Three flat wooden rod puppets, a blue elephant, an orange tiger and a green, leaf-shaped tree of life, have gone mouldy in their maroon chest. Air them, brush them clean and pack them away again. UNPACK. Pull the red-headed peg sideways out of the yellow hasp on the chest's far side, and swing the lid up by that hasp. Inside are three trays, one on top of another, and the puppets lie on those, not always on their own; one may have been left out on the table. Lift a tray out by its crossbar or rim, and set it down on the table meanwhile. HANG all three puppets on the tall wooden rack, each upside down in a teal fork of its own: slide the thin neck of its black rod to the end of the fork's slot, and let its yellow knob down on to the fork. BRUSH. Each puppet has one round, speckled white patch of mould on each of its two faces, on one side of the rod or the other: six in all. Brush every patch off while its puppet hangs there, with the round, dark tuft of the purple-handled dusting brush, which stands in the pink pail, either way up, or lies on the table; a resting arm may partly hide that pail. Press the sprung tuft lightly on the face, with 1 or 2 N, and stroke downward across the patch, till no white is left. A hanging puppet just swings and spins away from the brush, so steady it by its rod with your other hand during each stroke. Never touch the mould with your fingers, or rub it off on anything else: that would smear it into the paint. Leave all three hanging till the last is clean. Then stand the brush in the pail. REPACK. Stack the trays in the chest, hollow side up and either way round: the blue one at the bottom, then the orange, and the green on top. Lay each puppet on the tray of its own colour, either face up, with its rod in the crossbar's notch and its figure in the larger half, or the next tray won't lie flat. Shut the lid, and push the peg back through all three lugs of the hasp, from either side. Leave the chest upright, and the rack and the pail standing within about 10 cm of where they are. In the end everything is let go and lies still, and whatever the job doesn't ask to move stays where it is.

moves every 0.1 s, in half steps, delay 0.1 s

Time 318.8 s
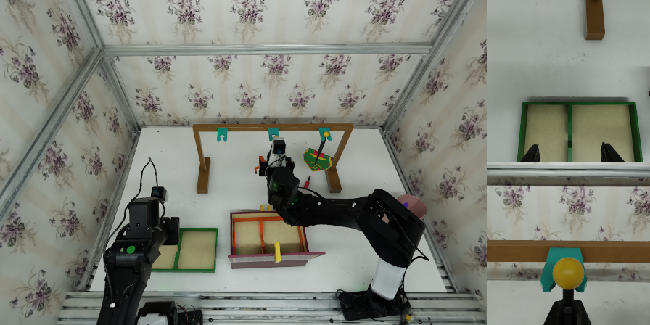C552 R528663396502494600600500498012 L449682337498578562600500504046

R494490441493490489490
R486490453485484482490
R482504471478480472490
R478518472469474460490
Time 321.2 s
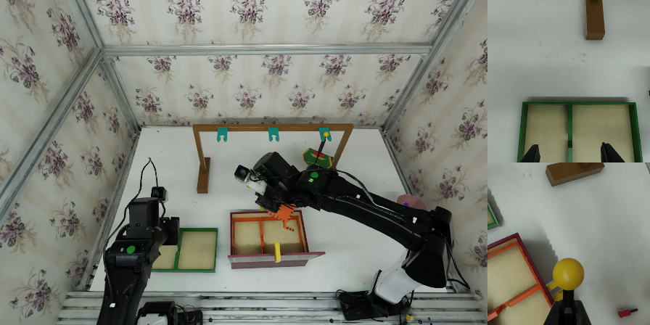C552 R516672358464580547541468586012 L449682337498578562600500504046

R496574434459464459490
R499574432459464459490
R501576431459464459490
R503576434460466460490
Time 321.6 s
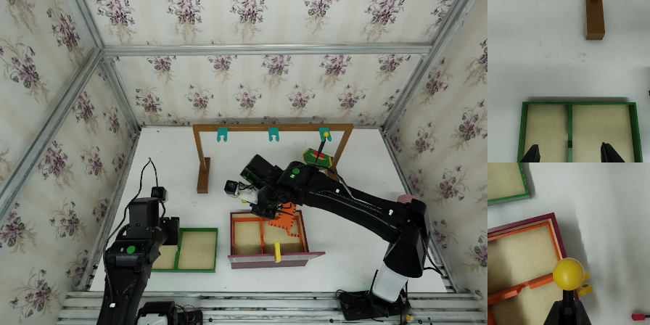C552 R513680351472591529521477595012 L449682337498578562600500504046

R506574437462468462490
R510564444466474468490
R513556454473480474490
R514546463478486478490
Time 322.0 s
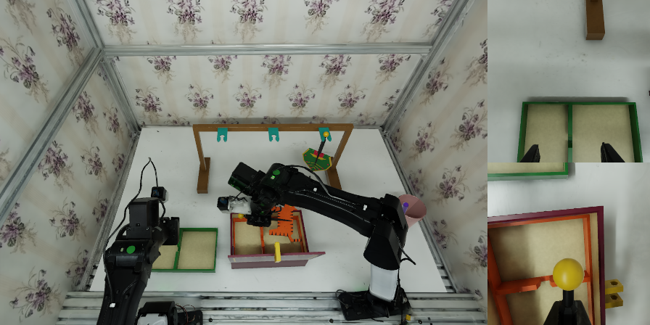C552 R512689345481597513505488599012 L449682337498578562600500504046

R512542468481488481490
R512542470483492482490
R511542472482492484490
R513540473482494484490
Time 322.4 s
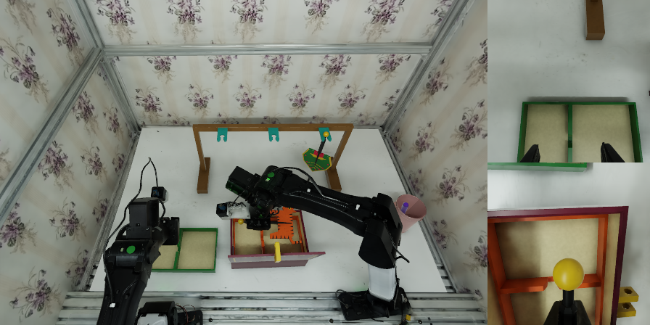C552 R511692343484598509500491600012 L449682337498578562600500504046

R512544475483494482490
R515546473483494482490
R514542475485496482490
R516534476486496485490
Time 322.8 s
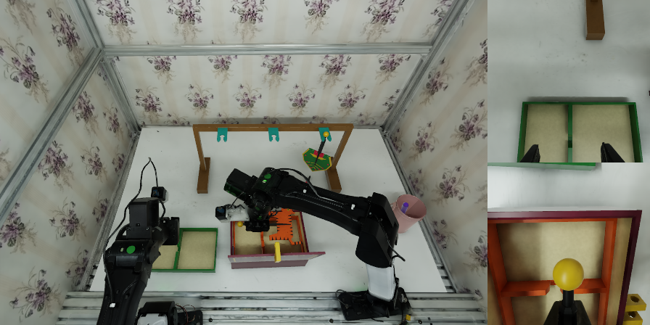C552 R511694343486599507497493600012 L449682337498578562600500504046

R516530478486498485490
R518530478486498485490
R518530478486498485490
R518530478486498485490
R514526482487498487490
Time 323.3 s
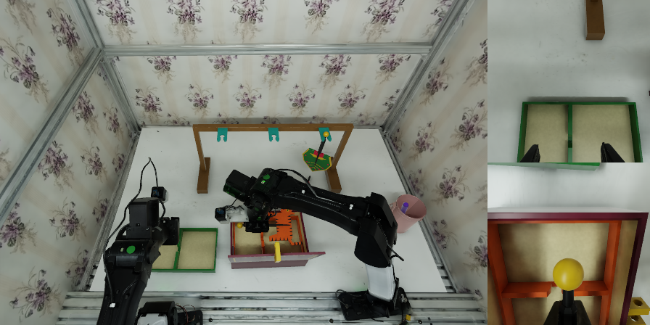C552 R511695342487599505496494600012 L449682337498578562600500504046

R513516485490500491490
R509504492495500496490
R503498497
hold
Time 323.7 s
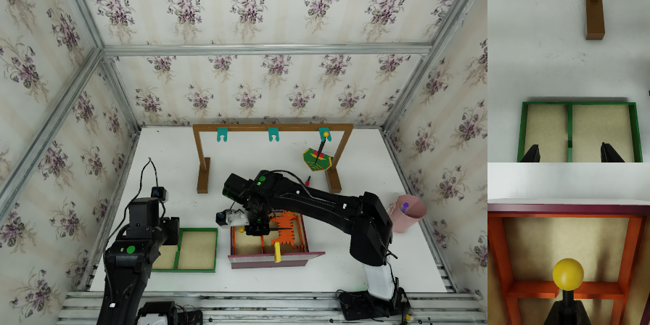C552 R512698340491600500496499600012 L449682337498578562600500504046

hold
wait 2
R496506501
R492512498505500504490
R490522497505500504490
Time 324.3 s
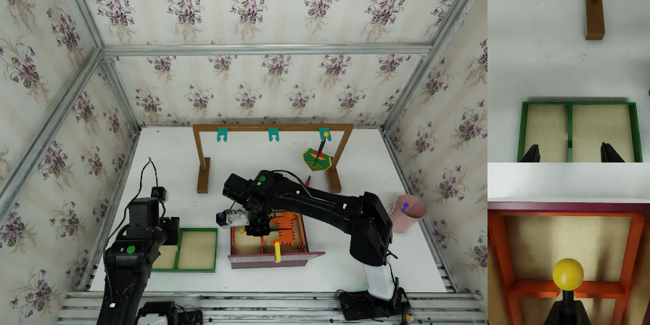C552 R513698340492600500496500600012 L449682337498578562600500504046

R490528497505500504490
R487518502507500504490
R489514507507502504490
R491514508507502504490
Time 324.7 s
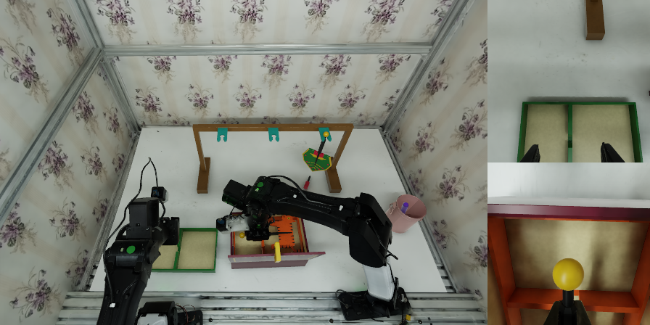C552 R512702338492600499494500600012 L449682337498578562600500504046

R496520507505502504490
R498520508506504502490
R495518509506502502490
R495512509505504504490
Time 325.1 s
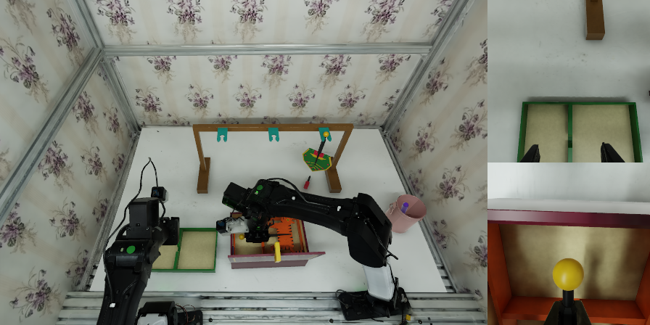C552 R512705338492600500494500600012 L449682337498578562600500504046

R495508509506502502490
R498506508
R498502508
R498502508
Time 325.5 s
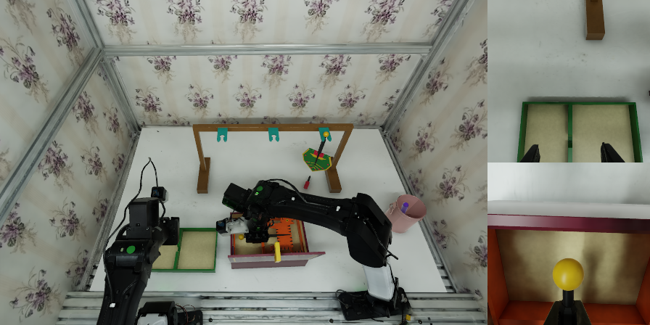C552 R512706338491600500494499600012 L449682337498578562600500504046

R498502508
R498502506
R499502504
R500502500
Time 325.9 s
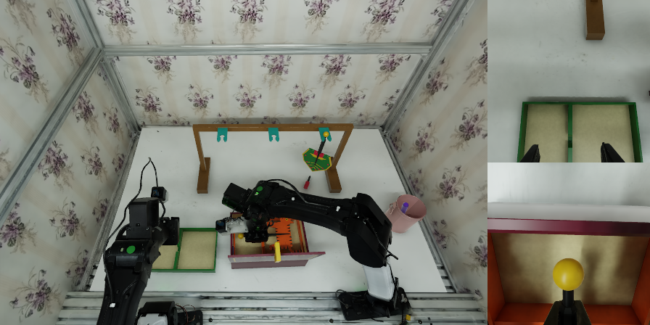C552 R512706339491600502494497600012 L449682337498578562600500504046

hold
hold
hold
hold
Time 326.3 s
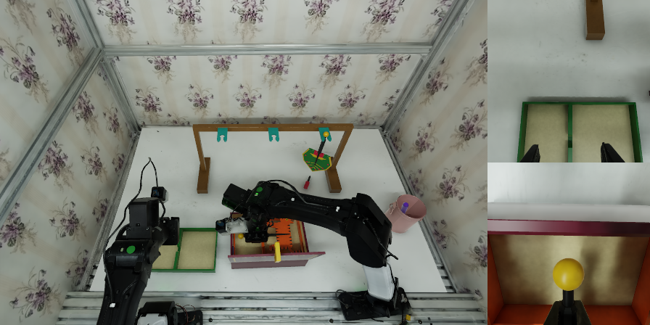C552 R512707339491600503495497600012 L449682337498578562600500504046

R500508500
R500514500499502502490
R500520500
R499520502
R495514503
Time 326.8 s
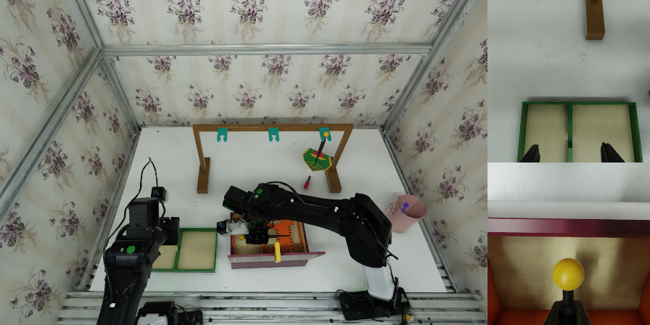C552 R512709338491600502495497600012 L449682337498578562600500504046

R495514503
R495516503
R497520501
R497514501
